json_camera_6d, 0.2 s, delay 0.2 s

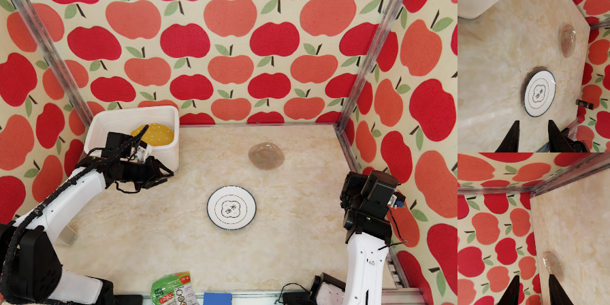R 361 79 763, 21 -36 91, -10 92 39, 32. L -198 76 829, 63 16 76, 70 -55 -46, 32. Camera 858, -1 -64 -76
{"right": {"position": [0.361, 0.079, 0.763], "rotation": [0.972, 0.172, -0.161, -0.098, 0.915, 0.391], "gripper": 0.032}, "left": {"position": [-0.198, 0.076, 0.829], "rotation": [-0.345, -0.817, 0.462, 0.697, -0.553, -0.457], "gripper": 0.032}}

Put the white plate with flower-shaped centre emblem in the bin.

{"right": {"position": [0.360, 0.079, 0.763], "rotation": [0.972, 0.172, -0.161, -0.098, 0.916, 0.389], "gripper": 0.033}, "left": {"position": [-0.164, 0.118, 0.833], "rotation": [-0.389, -0.775, 0.498, 0.656, -0.613, -0.440], "gripper": 0.033}}
